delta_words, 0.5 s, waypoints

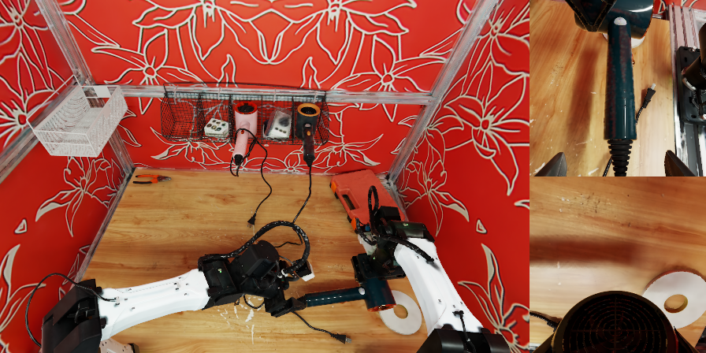R 311 735 309, 4 100 5, 99 -4 11, 73. L 96 701 251, 79 61 6, 13 -8 -99, 69. Camera 876, 1 73 68, 100 -2 0

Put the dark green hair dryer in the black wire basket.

R right 0 close 41 L right 75 down 49 tipaway 6 cw 1 tipright 2 close 1
